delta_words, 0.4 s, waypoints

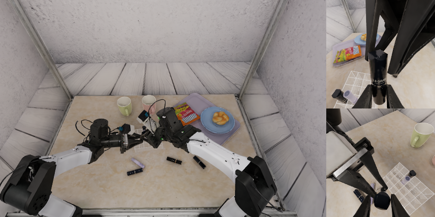R -80 671 431, -72 61 35, 50 9 86, 30. L -110 715 436, 94 25 23, 21 9 -97, 19. Camera 884, 0 75 66, 100 0 0

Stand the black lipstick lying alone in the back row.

R left 3 up 2 away 4 tipaway 1 tipleft 1 close 11 L tipaway 0 close 13
